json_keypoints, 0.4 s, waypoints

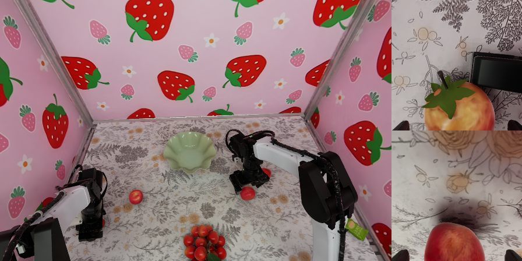R 317 -162 46, -14 -4 -99, 28 -96 0, 86. L 206 407 44, -8 33 -94, 97 25 0, 86. Camera -48 43 804, 67 -2 -75, -4 -100 -2
{"right": {"points": [333.8, -156.8, 164.8, 301.6, -111.1, 46.1, 331.5, -212.8, 46.2]}, "left": {"points": [216.1, 367.6, 157.0, 257.7, 419.7, 43.9, 154.4, 393.6, 44.0]}}

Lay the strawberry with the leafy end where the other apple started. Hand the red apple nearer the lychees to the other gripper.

{"right": {"points": [323.4, -157.6, 142.5, 286.9, -113.9, 24.4, 318.4, -214.9, 24.7]}, "left": {"points": [217.5, 375.7, 136.6, 256.9, 425.7, 23.0, 158.3, 404.0, 24.1]}}
